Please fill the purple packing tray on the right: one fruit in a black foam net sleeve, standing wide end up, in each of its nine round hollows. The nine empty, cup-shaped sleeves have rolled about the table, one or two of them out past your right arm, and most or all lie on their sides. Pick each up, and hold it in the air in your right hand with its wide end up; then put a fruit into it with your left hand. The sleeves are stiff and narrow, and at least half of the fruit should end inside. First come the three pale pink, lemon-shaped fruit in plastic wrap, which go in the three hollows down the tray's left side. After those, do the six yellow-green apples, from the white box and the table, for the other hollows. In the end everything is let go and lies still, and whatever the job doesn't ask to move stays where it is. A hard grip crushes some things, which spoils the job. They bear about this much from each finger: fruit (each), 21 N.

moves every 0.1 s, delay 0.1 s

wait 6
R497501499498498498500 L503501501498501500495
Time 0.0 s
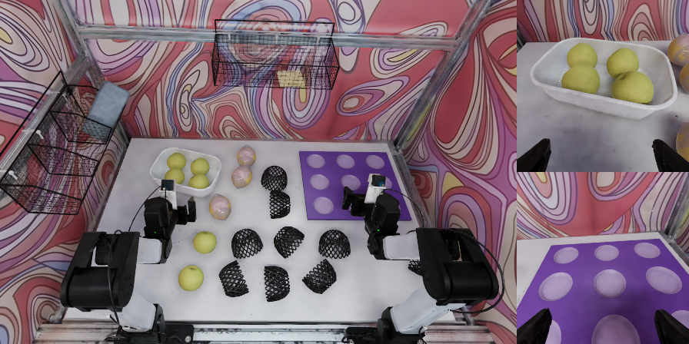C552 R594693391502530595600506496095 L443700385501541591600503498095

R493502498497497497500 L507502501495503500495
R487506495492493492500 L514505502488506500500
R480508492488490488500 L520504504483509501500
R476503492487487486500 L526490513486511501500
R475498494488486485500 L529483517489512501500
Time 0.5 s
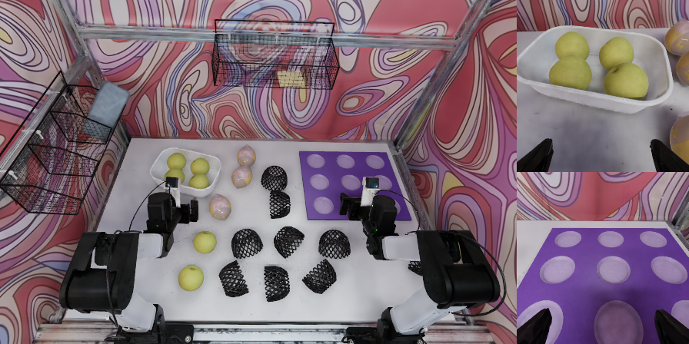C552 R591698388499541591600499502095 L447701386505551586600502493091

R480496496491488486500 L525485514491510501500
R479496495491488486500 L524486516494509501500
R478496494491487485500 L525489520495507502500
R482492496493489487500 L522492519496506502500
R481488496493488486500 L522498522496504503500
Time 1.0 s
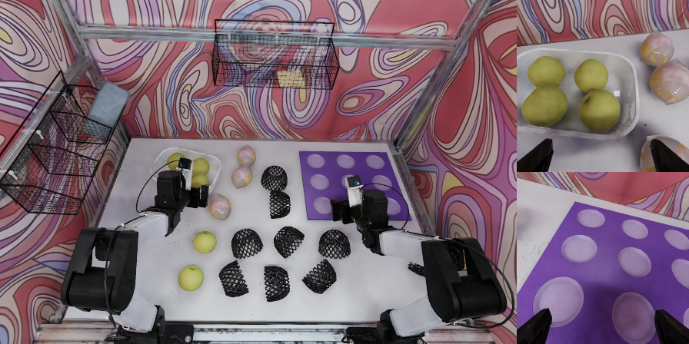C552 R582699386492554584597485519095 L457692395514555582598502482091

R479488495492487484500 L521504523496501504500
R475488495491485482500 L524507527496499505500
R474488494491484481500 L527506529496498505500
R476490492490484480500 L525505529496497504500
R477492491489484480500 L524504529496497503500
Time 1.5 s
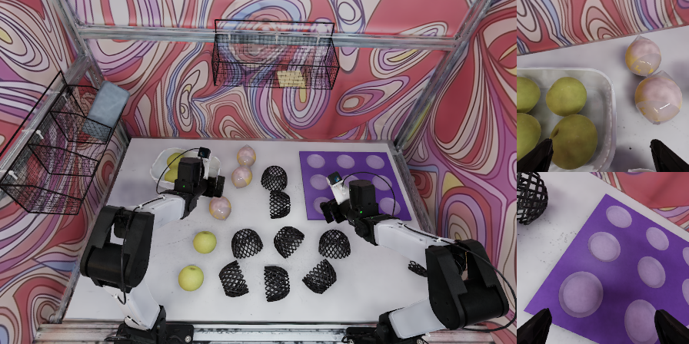C552 R572697385488564576587470539095 L469693405515558580597506477091

R478493490488484479500 L522507527494498503500
R478496490487485479500 L521509525492499502500
R479501489486485478500 L520509525489502500500
R480504487485485478500 L519509524487505498500
R481503487485485478500 L520508524486508496500
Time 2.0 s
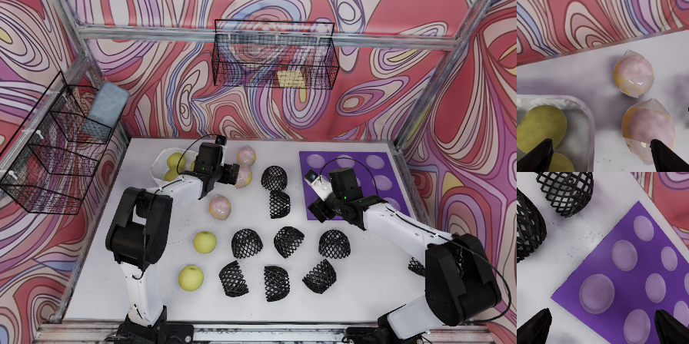C552 R561693383489575565568459560095 L479693417515562577597507476091

R481500487485485478500 L523508522484510494500
R481499487486485479500 L523505523486510494500
R483500486486485479500 L520503525489510494500
R491502487488489483500 L512505516491507496500
R489501490489489483500 L508508512492506497500
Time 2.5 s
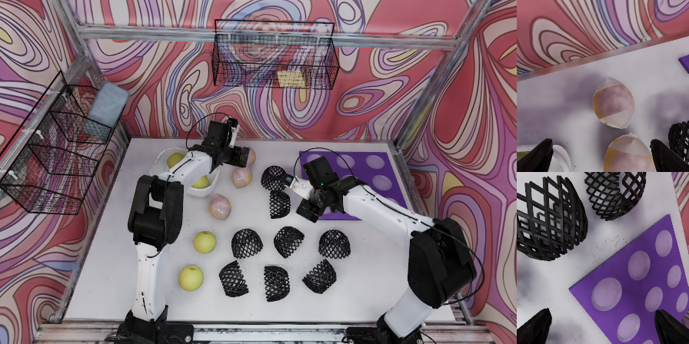C552 R550692381495586552545456578095 L489690431528567569594497465091

R485498493490488483500 L507510510492506498500
R478496493489486481500 L509508514494506498500
R477496490488485480500 L510507515494506498500
R480498488487485479500 L507510510494505498500
R483499488486485478500 L504512506494504499500
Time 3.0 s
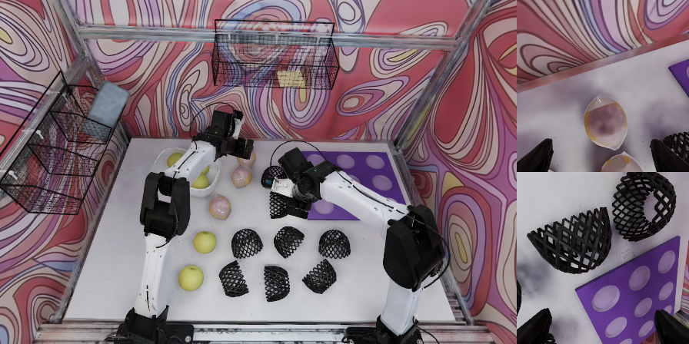C552 R540690380503590543523458588095 L494689438534568565591492460091

R493500488489489483500 L500513500495503500500
R495501489491491485500 L498513500495503500500
R497502489492492486500 L498511501496502500500
R491500495493492487500 L499510503497502500500
R492502494494493489500 L498510503497502500500
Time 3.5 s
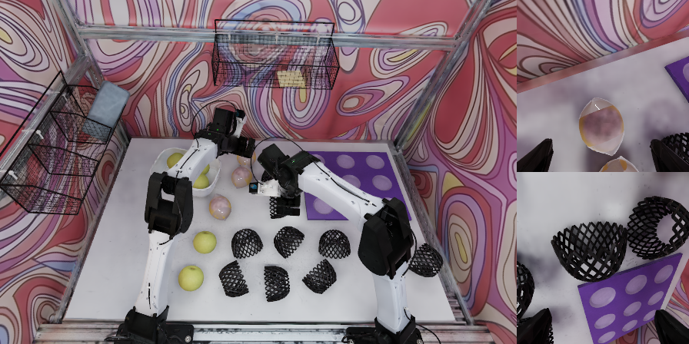C552 R533689380512592536505463593095 L495691438536570562590490458091

R497505492493494489500 L499510503497502500500
R501507492493495490500 L499509504497502500500
R500508494494495490500 L499510503498502500500
R500508494495495491500 L499510503498502500500
R500508494496496493500 L500512502497502500500
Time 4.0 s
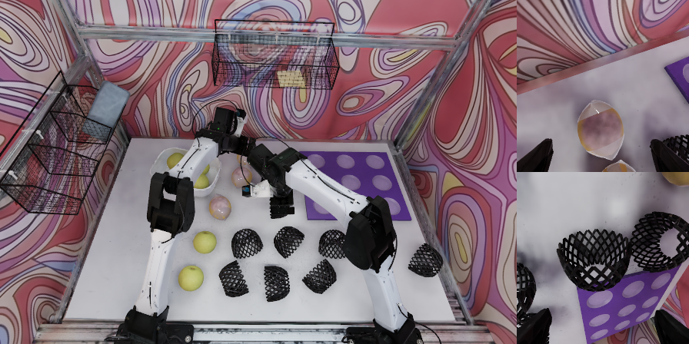C552 R529690380517593533497467594095 L496691439537570561590489457091

R501508495496497494500 L502514502497502500500
R502507496497498495500 L502514502498502500500
R503505496497498495500 L501512500
R503504496498498496500 L500509500
R503503496498498496500 L500509500
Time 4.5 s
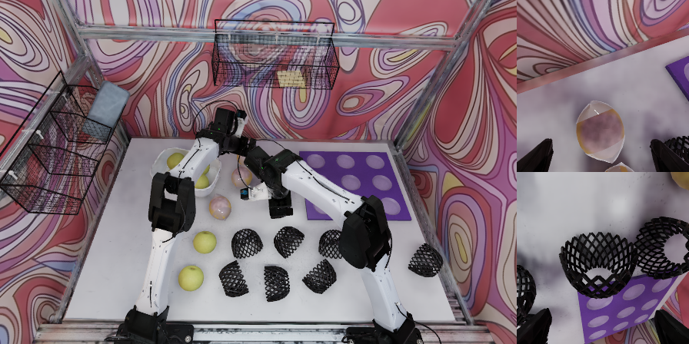C552 R529692380519593532494469595095 L496693440538571560590489457091

R503503496498498496500 L500509500
R504503495497499496500 L500509500
R503503495498499496500 L500509500
R501502496498499497500 L500508501
R500500498 L499506501
